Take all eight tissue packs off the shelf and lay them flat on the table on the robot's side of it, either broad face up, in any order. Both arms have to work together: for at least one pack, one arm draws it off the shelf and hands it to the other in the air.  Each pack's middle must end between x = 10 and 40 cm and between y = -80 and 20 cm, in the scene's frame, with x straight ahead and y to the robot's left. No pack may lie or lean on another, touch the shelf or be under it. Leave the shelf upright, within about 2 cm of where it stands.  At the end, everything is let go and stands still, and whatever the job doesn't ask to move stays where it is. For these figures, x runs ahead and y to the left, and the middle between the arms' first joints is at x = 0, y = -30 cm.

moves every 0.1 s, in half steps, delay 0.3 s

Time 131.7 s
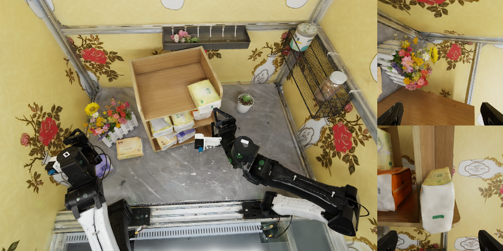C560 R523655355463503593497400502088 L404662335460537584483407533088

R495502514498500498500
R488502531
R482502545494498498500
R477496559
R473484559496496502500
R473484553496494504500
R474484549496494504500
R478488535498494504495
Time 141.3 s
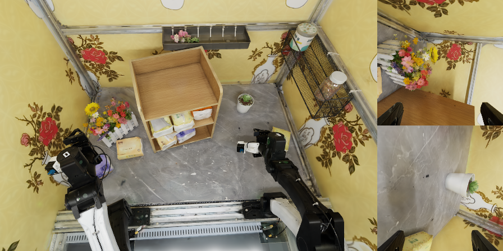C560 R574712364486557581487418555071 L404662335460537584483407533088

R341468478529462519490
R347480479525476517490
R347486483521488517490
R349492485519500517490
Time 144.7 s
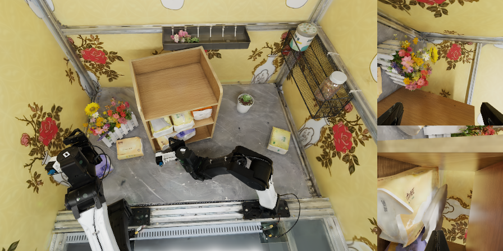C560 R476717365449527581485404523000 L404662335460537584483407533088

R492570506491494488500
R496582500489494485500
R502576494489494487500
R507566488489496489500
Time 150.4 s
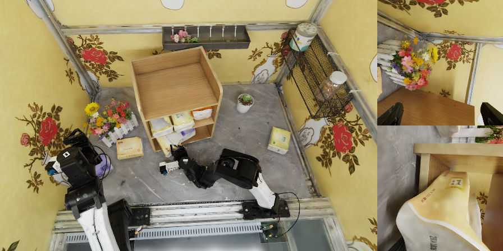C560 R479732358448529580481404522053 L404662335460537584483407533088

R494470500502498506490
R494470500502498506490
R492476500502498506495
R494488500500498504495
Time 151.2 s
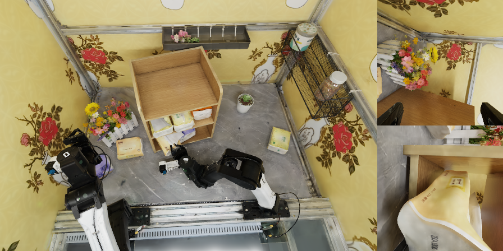C560 R479729358447528580482404521046 L404662335460537584483407533088

hold
R507496488
R513492475
R531484441
R546476420
R559462403500504504500
R563454399502508506500
R557452409500502504500
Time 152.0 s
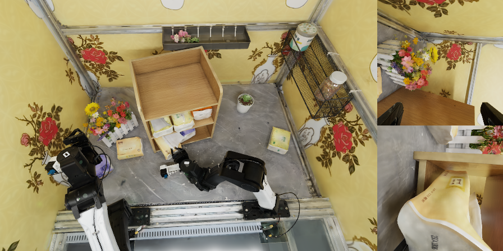C560 R481728351446529579480404521046 L404662335460537584483407533088

R548456420500496502500
R518474455498474496500
R489492479498454492500
R456508494499432488500
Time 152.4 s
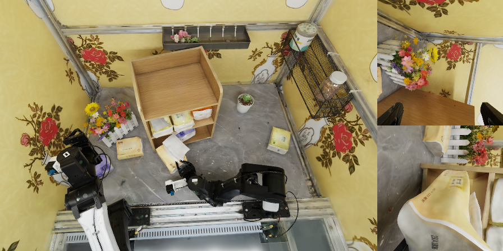C560 R487719332440527576482404519046 L404662335460537584483407533088

R440514493499416486500
R421510480498408490500
R401502467498402492500
R378510454498412494500
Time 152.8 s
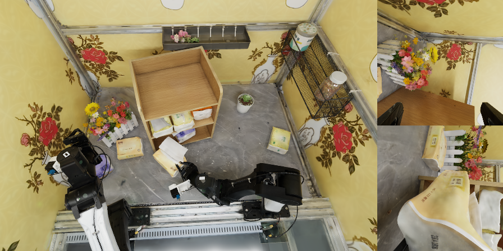C560 R487715329429528565479404518046 L404662335460537584483407533088

R368528446496422490500
R365548439497438488500
R365558435497448486500
R393572443497462486500
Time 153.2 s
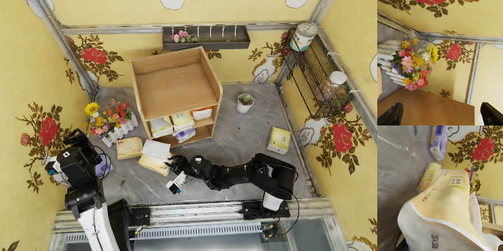C560 R471713331409529530471404507046 L404662335460537584483407533088

R424584456497474488500
R463586478497486486500
R482584493497492486500
R488560497499496486519
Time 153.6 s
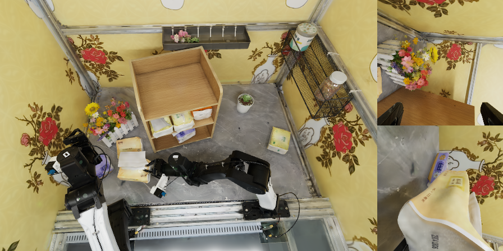C560 R450718323405532507468405500046 L404662335460537584483407533088

R488538497499496488519
R488530497499496486530
R492538496499496480519
R498546494497496480516
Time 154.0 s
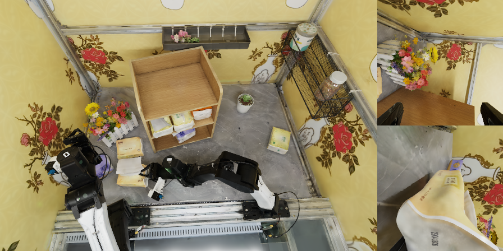C560 R447726322407537504463407500058 L404662335460537584483407533088

R502550494497498480506
R506548496497498482500
R506544496499498486500
R504540498499500488500
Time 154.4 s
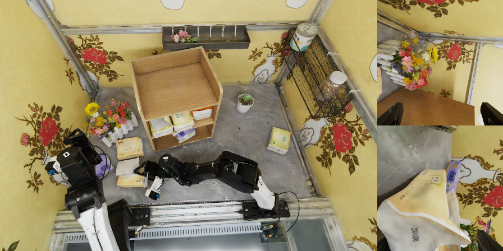C560 R444725322408539503461408499086 L404662335460537584483407533088

R504538498498500490500
R502534500498500490500
R504528500498500492500
R502514500
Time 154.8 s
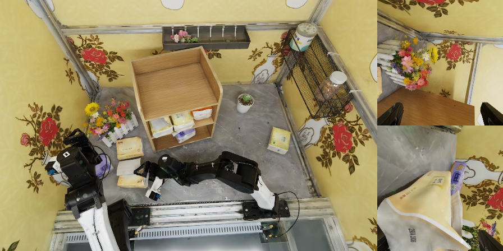C560 R445727321409542503458409499088 L404662335460537584483407533088

hold
hold
hold
hold
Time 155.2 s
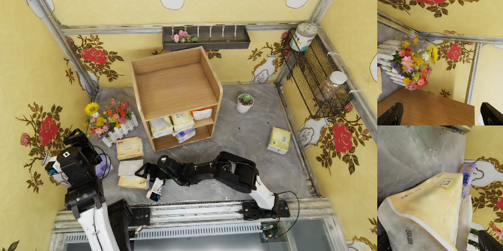C560 R445731321411546502454411500088 L404662335460537584483407533088

hold
R500498500500500496500
R502500500500500492500
R508502500501500478500
R514504499500500466500
R524486497500500462500
R532466498500500464500
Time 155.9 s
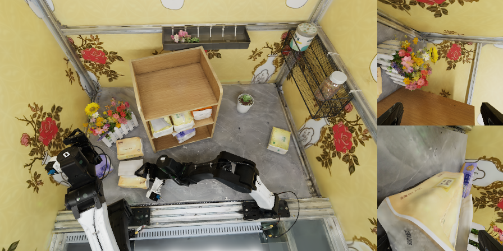C560 R445731321413549502451413500088 L404662335460537584483407533088

R546428500499502476500
R552392503501502486500
R582394534502520500495
R607414565504538510495
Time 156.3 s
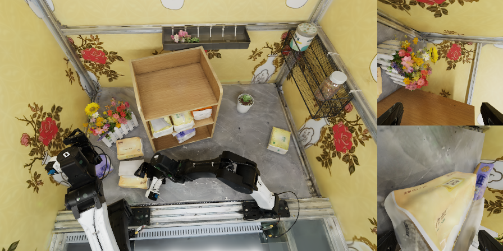C560 R446732321421561502439421500088 L404662335460537584483407533088

R644460595505562516490
R654490618507576522490
R657492616513584531490
R651472613518588539490
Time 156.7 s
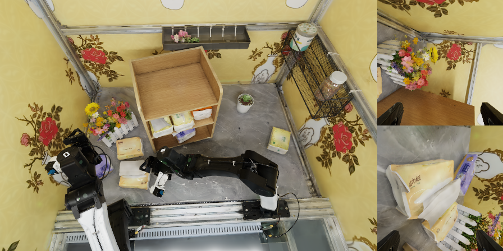C560 R454716323422562507438421501083 L404662335460537584483407533088

R651454603526592545490
R653444598530594549490
R636448591528586545490
R620456590526578541490
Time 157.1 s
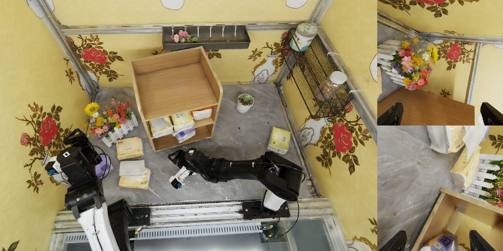C560 R485722339430557543447418522067 L404662335460537584483407533088

R572458576520556535490
R539466558515536527490
R518480535509520518490
R513484521505512512490
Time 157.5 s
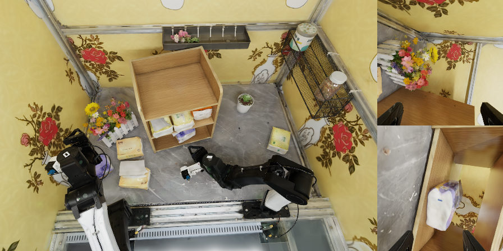C560 R504720350445540573469409527052 L404662335460537584483407533088

R509482512503508512490
R510484510504506510490
R510486510504506508490
R510488508502506508490
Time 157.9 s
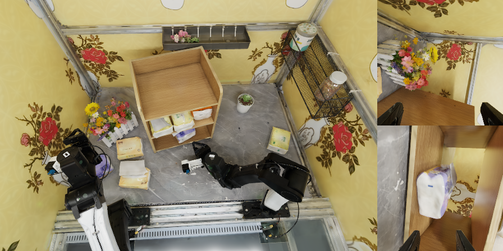C560 R506718355450534580477406526039 L404662335460537584483407533088

R508492506502506506490
R506496502500504504490
R506498500500502502490
R504502498500500500492
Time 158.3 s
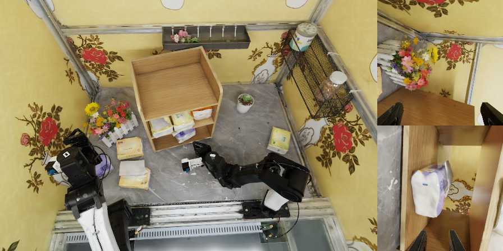C560 R507717356451532581480405525022 L404662335460537584483407533088

R504502498500500500494
R502502498500500498495
R502500498500500500495
hold
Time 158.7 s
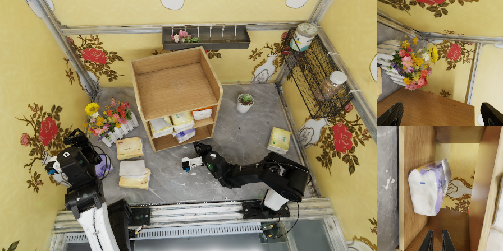C560 R507716357451531582482405525007 L404662335460537584483407533088

hold
hold
hold
R498498500500500500505
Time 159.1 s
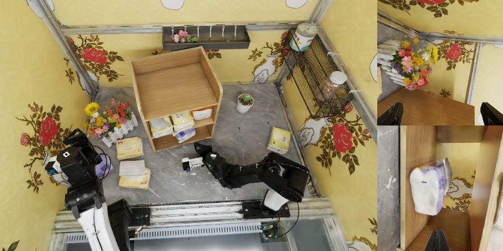C560 R507717356452531582482405525000 L404662335460537584483407533088

R492498510
R485496521
R470494549
R453498570502498500500
R444508579
R440516575500494496500
R445518563500494496500
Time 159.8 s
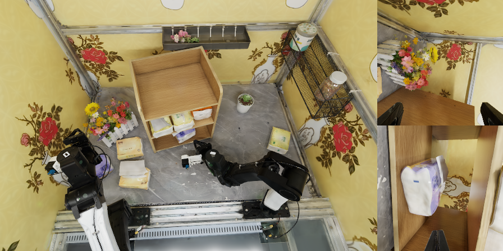C560 R507715359453529583484404525000 L404662335460537584483407533088

R451522556500492494500
R464540536496492492500
R475554523492492490500
R482570509489494487500
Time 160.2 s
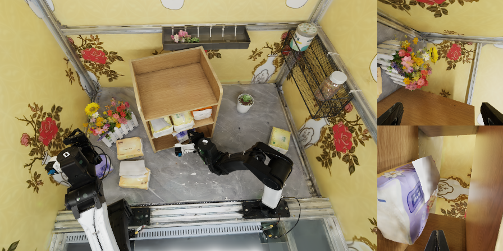C560 R499714374454527585487404523000 L404662335460537584483407533088

R486580503487494487500
R490574498487494489500
R494568492486496491500
R505558478484496491500
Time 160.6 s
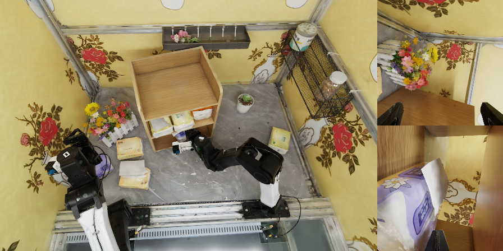C560 R496721377454530583484405525000 L404662335460537584483407533088

R514562465483496487500
R525560449483496487500
R533556440483496485500
R529540441485496485500
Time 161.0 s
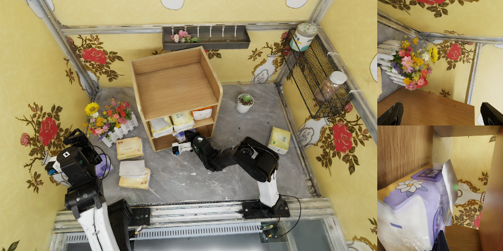C560 R496724378454531583484405527000 L404662335460537584483407533088

R522524453489496485500
R516496469494496490500
R509470478502498494500
R500462492506498496500
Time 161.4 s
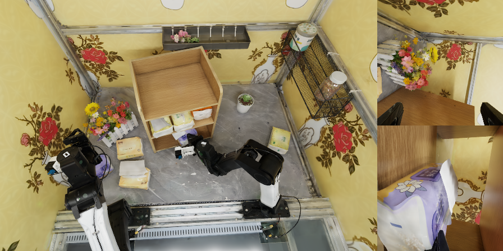C560 R499724372453532582484405528000 L404662335460537584483407533088

R490460506508498498500
R477482527506498496500
R464494548504498496500
R462510550
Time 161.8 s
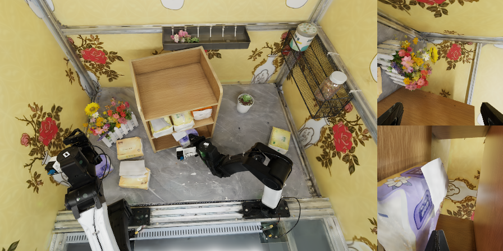C560 R501718370452531583485405527000 L404662335460537584483407533088

R470540543496496492500
R483570521491494486500
R484580509487494485500
R486576501487494487500
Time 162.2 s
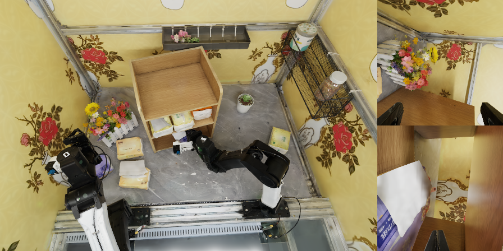C560 R497715376453526584487404523000 L404662335460537584483407533088

R490572498487494489500
R497558488486494491500
R505562474485494489500
R516562459483494487500
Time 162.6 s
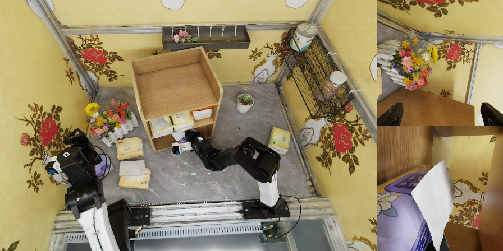C560 R496723378454532583483405527000 L404662335460537584483407533088

R527562443483494485500
R531550439483496485500
R529538441485496485500
R520510455493496488500
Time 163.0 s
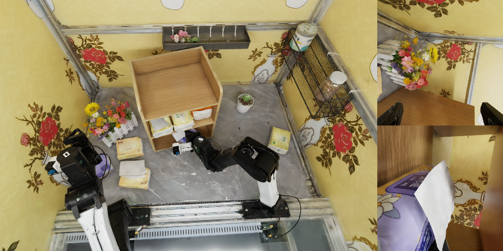C560 R497724377454531583484405527000 L404662335460537584483407533088

R516484467498498492500
R518470465502498494500
R520458457506498498500
R529472441504498496514
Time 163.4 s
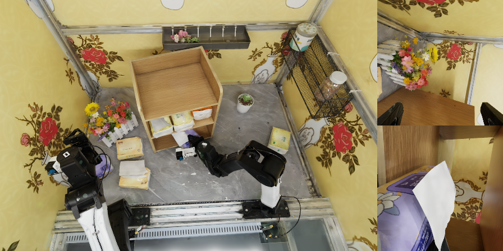C560 R500724371453533582484406528000 L404662335460537584483407533088

R533490432502498494507
R531522437500498494529
R527546449500500494523
R517564471500502496540
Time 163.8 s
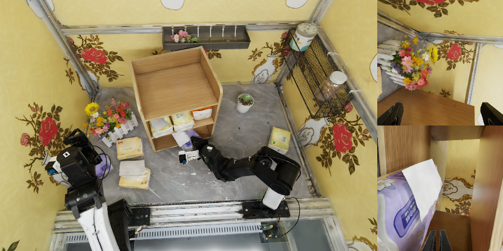C560 R504717365452530582485405526004 L404662335460537584483407533088

R507572486502502500540
R498560496502502502540
R494538498504500506525
R490506498506498508512
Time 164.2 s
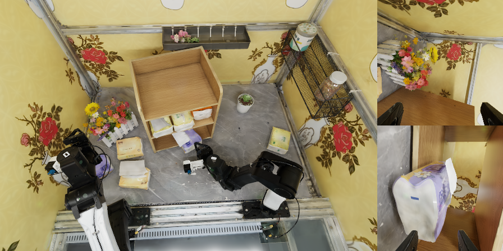C560 R509723355453532582481405526053 L404662335460537584483407533088

R490496498504498508500
R492498496
R494506496
R496508494
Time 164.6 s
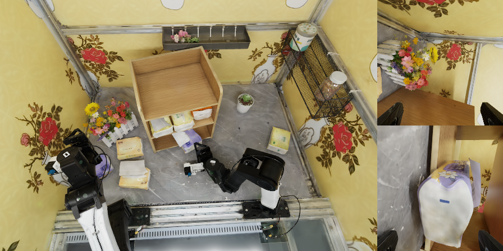C560 R510730355453532582481405526088 L404662335460537584483407533088

R496510494
R496510494
R498510496
R500508498
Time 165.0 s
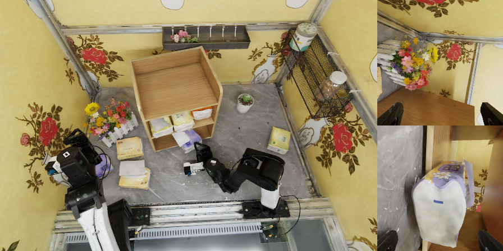C560 R509729355453530583483405525088 L404662335460537584483407533088

R500504500
hold
hold
R496504504
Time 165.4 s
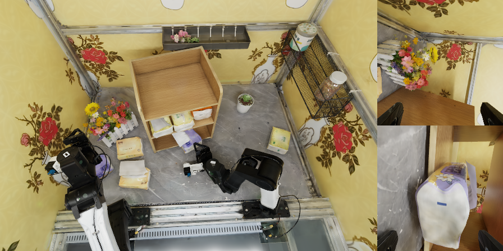C560 R509730355452530582483405525088 L404662335460537584483407533088

R490506508
R479508523500498500500
R466504536
R460498548504496504500
R461496554504496502500
R468496550504496500500
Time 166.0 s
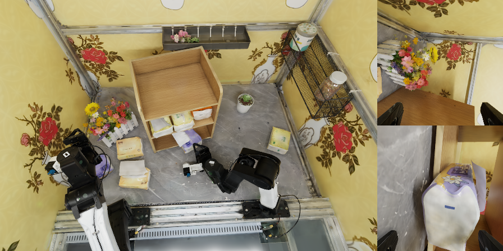C560 R507732356452532582481405526088 L404662335460537584483407533088

R470498547504496498500
R479500529502496496495
R489500517502496496495
R498498504500498494490
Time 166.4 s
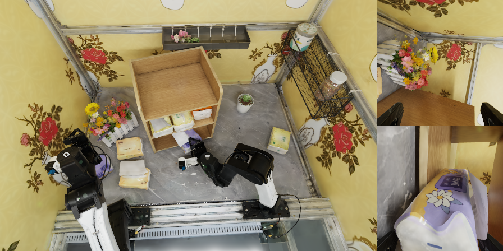C560 R502731364451528583485404524088 L404662335460537584483407533088

R504492498500498496490
R506488494502498496490
R508482492502498496490
R506474492502500498490
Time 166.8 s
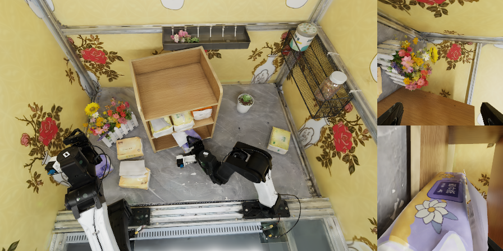C560 R500731366451527583485404523081 L404662335460537584483407533088

R504466496504500500490
R500468496504498500490
R500472498504498500490
R498472500504498500490
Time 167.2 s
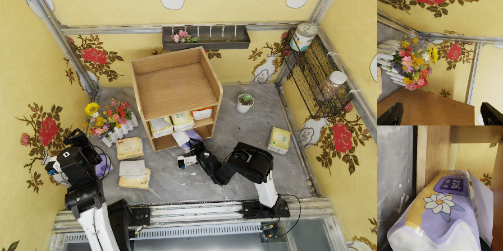C560 R501731364451529582483404524064 L404662335460537584483407533088

R496470502504498502490
R494470502506498502490
R494472502506498502490
R494472502506498504495
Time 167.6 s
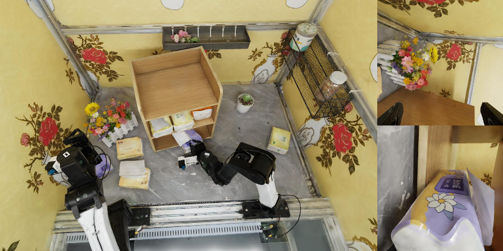C560 R502731364451530582482405525056 L404662335460537584483407533088

R494474502504500504495
R496482502504500502495
R498492500502500500505
hold
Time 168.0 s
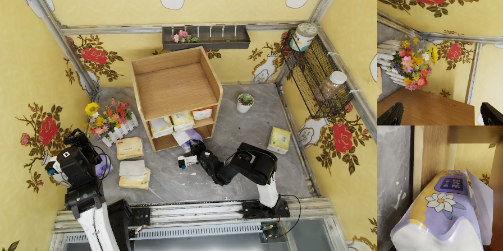C560 R502729364451529582483404523054 L404662335460537584483407533088

hold
hold
R501496486
R501494472
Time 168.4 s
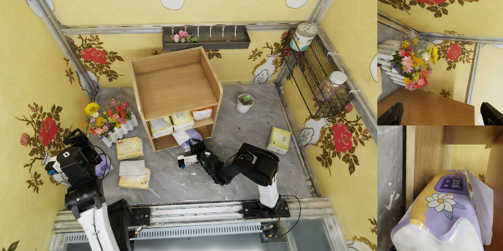C560 R501727364450528582483404522055 L404662335460537584483407533088

R503484434
R508478408
R514468387
R518462383498508504500
R513462395498500502500
